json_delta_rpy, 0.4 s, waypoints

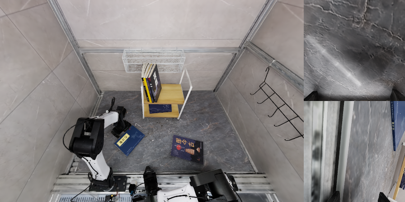R 58 85 25, 78 22 -58, 57 13 81, 43. L 308 276 13, 0 0 -100, 78 -62 0, 85. Camera -50 65 801, 65 0 -76, 0 -100 0

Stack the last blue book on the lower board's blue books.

{"right": {"position": {"x": -0.1, "y": 0.3, "z": 0.3}, "grip": 0.47}, "left": {"position": {"x": -7.3, "y": -3.6, "z": 4.8}, "rotation": {"roll": 0.0, "pitch": -0.5, "yaw": 0.5}}}
